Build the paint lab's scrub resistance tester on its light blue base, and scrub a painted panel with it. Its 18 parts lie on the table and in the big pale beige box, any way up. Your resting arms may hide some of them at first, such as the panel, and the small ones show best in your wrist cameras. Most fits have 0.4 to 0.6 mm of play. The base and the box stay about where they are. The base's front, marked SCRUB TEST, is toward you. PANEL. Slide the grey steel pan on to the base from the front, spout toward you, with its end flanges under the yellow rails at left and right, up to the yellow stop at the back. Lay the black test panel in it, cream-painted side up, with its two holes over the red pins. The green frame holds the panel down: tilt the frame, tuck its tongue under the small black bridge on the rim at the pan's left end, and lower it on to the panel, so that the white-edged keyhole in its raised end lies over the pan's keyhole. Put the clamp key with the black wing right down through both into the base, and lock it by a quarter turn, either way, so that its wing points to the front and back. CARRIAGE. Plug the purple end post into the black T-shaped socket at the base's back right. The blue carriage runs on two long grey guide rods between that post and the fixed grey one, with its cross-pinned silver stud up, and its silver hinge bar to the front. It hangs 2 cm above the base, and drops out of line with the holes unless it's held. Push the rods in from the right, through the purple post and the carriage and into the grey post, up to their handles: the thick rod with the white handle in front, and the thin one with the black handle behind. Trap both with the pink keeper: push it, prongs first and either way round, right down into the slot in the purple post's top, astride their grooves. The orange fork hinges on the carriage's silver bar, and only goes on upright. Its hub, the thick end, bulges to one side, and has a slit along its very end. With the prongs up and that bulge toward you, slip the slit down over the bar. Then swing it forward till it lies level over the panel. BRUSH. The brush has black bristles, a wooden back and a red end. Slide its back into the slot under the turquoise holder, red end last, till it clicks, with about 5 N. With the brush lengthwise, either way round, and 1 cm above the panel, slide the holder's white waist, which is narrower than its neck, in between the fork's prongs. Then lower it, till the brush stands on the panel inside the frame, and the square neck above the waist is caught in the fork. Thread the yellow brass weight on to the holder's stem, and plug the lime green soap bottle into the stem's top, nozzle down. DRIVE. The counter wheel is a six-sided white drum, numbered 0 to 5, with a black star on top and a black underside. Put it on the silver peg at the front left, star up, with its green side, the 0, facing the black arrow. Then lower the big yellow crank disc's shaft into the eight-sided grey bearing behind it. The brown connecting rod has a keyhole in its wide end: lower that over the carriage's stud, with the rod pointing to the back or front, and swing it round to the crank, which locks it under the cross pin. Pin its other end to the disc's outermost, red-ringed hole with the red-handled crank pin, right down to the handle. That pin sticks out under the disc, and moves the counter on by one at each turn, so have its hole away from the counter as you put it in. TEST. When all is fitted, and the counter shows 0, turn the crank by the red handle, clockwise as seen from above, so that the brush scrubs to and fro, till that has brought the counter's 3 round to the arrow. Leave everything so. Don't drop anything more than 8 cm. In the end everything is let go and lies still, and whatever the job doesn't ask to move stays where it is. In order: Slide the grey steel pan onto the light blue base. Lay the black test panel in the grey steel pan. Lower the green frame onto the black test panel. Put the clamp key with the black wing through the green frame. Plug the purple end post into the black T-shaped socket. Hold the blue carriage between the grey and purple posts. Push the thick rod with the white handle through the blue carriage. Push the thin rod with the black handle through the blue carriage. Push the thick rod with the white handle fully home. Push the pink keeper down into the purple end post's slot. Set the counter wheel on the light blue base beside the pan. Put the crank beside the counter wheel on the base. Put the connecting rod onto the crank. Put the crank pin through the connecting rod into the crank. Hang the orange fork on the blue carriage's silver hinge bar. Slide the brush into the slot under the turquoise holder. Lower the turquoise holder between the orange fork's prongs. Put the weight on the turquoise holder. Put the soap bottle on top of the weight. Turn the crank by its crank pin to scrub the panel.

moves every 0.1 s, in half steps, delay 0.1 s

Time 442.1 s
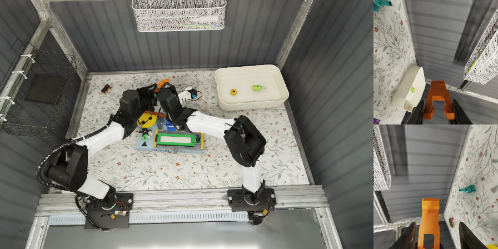C560 R473684401486529595522594474054 L455683401539520590495403523031

R629560499469470392500 L509494486492512520490
R625568497465462392500 L516488475487526539490
R620566491461456396500 L523472467487536552490
R620558486458452404500 L526468459486544562490
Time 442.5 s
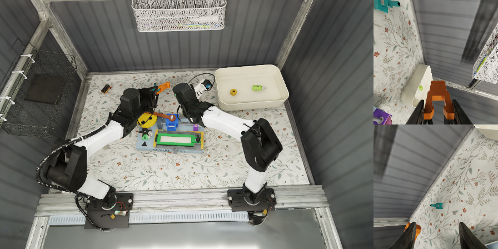C560 R493689404493544589559574468054 L456684400542528586506404529031

R622552487457448412500 L526486450480548569490
R627550487455444420500 L522522434471554581490
R627548487452440426500 L517550421463558592490
R625542488452436435500 L512572412456562600490
